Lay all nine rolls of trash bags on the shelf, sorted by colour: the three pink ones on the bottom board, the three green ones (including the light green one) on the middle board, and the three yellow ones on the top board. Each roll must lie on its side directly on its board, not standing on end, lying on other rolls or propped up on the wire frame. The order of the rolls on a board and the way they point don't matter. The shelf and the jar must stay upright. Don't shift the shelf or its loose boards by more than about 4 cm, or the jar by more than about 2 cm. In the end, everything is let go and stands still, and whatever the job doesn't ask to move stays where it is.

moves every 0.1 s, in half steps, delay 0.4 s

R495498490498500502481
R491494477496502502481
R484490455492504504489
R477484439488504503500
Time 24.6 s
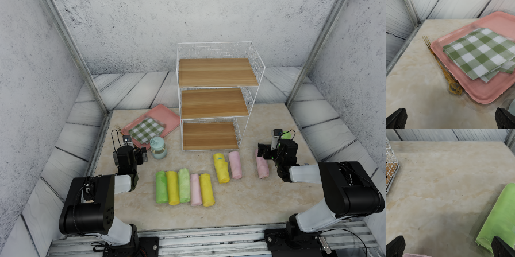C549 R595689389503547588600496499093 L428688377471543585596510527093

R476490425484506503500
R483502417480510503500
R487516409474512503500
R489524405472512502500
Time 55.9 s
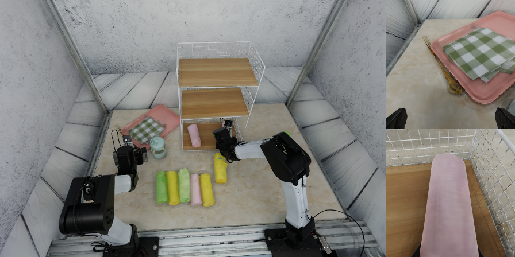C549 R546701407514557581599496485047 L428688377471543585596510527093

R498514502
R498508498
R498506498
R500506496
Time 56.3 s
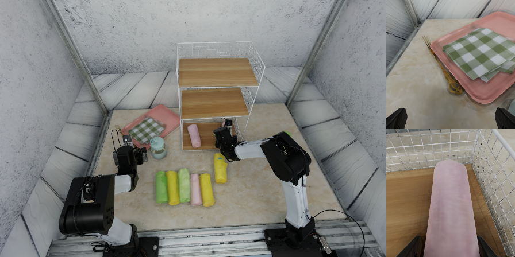C549 R545701409512556582599498486058 L428688377471543585596510527093

R502506496
R502506496
R502506496
R502506496
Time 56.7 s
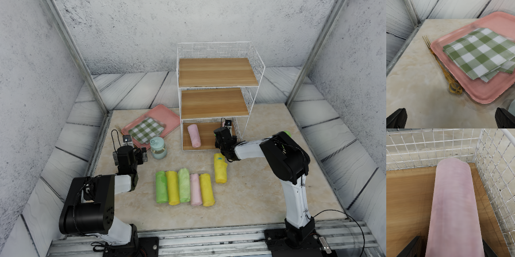C549 R545702409511556582599499488058 L428688377471543585596510527093

R502506496
R502504496
R502504496
R502504496
R502504496
R502504496
R502504496
R502504496
R502504498
R502504498
R502504498
R502504498
R502504498
R502504498
R502504498
R502504498
R502504498
R501494488
R499484478
R498470458
R499458440
R492448425
R486438427
R484428433506500504500
R485418439510502509500
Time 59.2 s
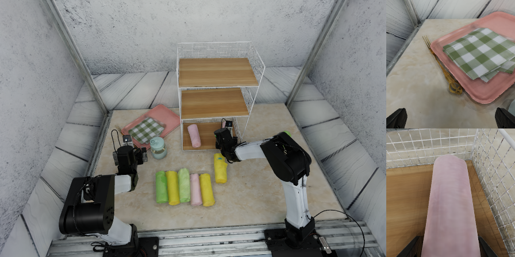C549 R546701406512557581599498487058 L428688377471543585596510527093

R485414441514504509514
R485414441513506511514
R503418444516510509507
R523422447516514507500
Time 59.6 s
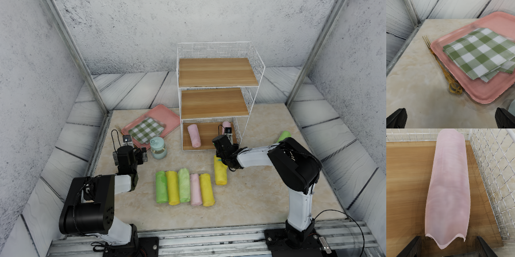C549 R544699391512562578599493490058 L428688377471543585596510527093

R554430465518520505500
R571436482520522503500
R582444497522524503500
R586450507524526503500
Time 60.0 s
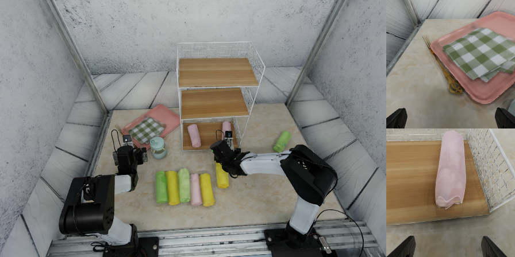C549 R543693382512561579599493490071 L428688377471543585596510527093

R589450517526528505500
R583446521528526506500
R581444525528526506500
R581444527530524506500
